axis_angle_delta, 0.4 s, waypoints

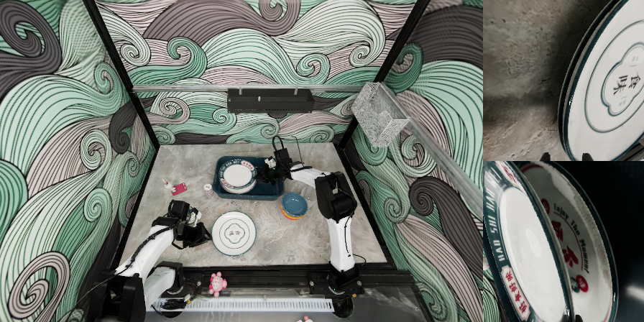R 457 -21 64, 20 76 -62, -18 -60 -78, 3. L 153 194 54, 10 -56 -82, 19 -80 57, 23. Camera -125 53 884, 65 0 -76, 0 -100 0

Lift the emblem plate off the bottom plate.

right position: -0.2 -0.1 -1.8; rotation: 0.40 -0.91 0.11 0.5; gripper: 0.0
left position: 0.6 -0.5 -1.4; rotation: 0.84 -0.09 0.54 4.1; gripper: 2.4
